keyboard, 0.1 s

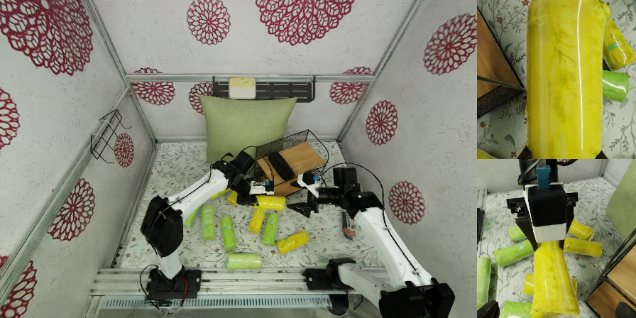R 198 643 351, -87 42 26, 30 2 96, 91. L 73 725 372, 56 82 -8, -13 0 -99, 39. Camera 898, 0 78 63, 100 0 0

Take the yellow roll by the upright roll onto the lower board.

R> a2 f11 q1 j1 L> x39
